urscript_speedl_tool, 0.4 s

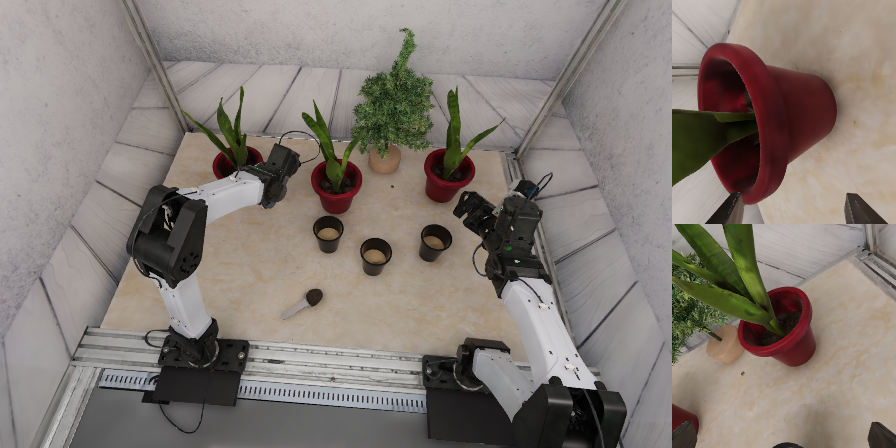R 344 657 477, 9 43 90, 84 45 -30, 96. L -207 750 618, -40 66 64, 51 74 -44, 54. Camera 881, 1 84 55, 100 -1 0

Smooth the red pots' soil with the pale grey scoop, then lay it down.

speedl(in_tool([0.000, 0.000, 0.000, 0.00, 0.00, 0.00]), a=5) # right
rq_move(1) # right
speedl(in_tool([-0.146, -0.090, -0.181, -0.21, 0.83, -0.80]), a=5) # left
rq_move(110) # left
